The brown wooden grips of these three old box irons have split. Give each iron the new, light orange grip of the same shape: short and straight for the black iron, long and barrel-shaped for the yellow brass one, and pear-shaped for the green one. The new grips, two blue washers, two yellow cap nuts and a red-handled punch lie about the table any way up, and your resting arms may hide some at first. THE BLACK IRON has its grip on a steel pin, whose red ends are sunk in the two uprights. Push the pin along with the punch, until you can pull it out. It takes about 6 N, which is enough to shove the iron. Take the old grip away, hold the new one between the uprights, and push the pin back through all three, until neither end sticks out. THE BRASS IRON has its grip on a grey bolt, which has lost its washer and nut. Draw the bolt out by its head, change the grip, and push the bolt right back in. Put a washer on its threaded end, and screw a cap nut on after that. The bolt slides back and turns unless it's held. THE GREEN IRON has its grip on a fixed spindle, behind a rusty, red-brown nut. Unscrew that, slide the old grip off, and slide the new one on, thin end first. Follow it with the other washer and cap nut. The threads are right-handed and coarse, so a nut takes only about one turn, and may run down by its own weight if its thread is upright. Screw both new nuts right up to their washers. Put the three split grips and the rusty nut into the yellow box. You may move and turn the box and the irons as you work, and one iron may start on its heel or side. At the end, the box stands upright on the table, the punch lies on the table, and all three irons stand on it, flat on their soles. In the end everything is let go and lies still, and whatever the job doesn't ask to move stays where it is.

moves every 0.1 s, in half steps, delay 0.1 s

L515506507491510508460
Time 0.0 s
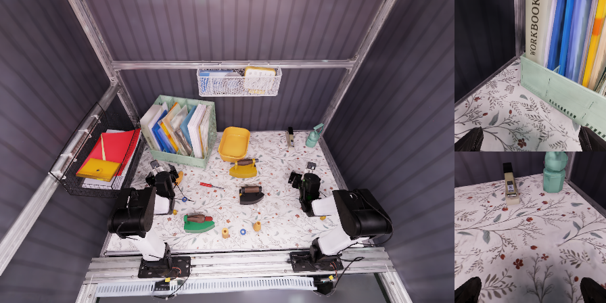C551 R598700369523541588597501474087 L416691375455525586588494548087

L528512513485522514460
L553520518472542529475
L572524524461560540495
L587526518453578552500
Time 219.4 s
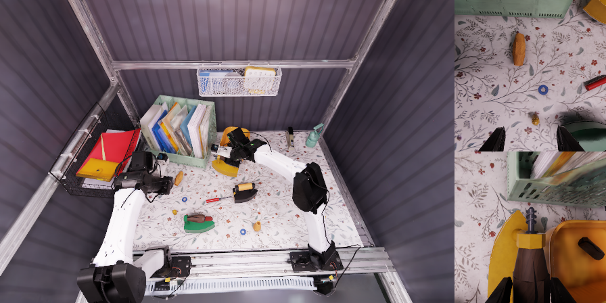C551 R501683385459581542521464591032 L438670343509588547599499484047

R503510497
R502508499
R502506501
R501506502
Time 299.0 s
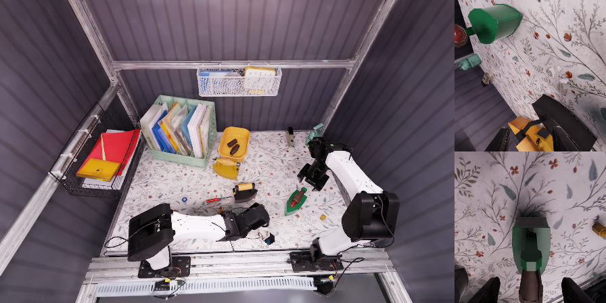C551 R591683344499600499574500432053 L538695319551560562441576475039

L617422508567510431500
L610432504562504433500
L600440501557500436500
L585448501547498443500
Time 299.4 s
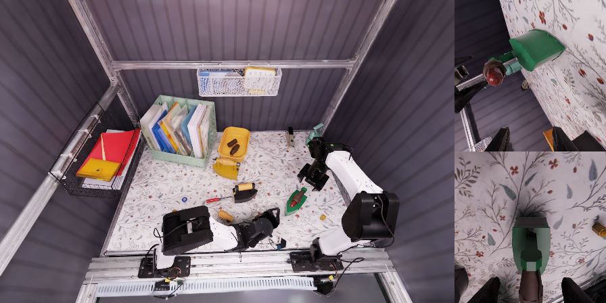C551 R591683344499600499574500432053 L555700319566531569454589504039

L575444502539498447500
L549432504527496454500
L530432503518496462500
L514436502511496470500
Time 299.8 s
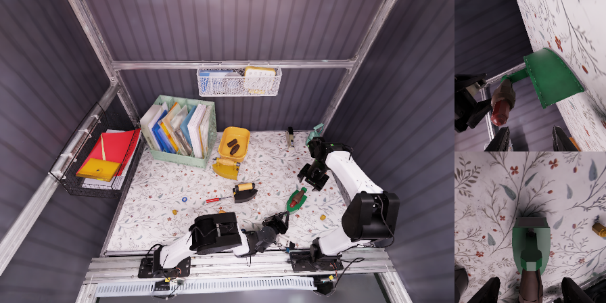C551 R591683344499600499574500432053 L566704320569512571465592519039

L508444500508498475500
L506454500504498478500
L506460500503498482500
L506462500503498482500
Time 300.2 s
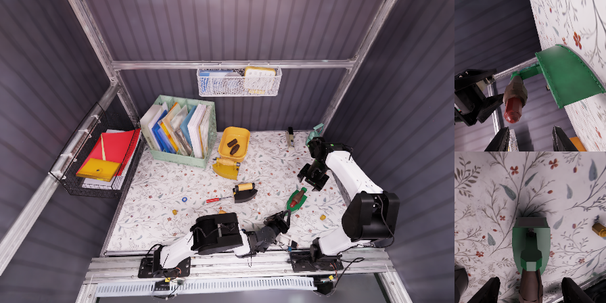C551 R591683344499600499574500432053 L567701320569507572469593521039

L506464500503498482500
L506468500503498484500
L502478499501500490500
L500488500
